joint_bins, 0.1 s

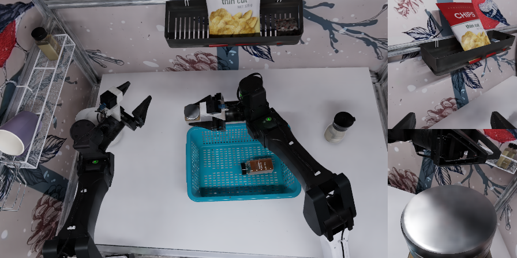R joints 31 124 109 2 -61 -33, 422 105 286, -4 99 -12, 94 8 34, 43. L joints 8 83 59 34 40 1, 449 254 362, 84 -53 10, -52 -84 -13, 70. Camera -1 -2 1057, 44 12 -89, 6 -99 -10

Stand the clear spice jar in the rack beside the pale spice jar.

128 128 128 128 128 128 0 126 127 121 137 135 128 208
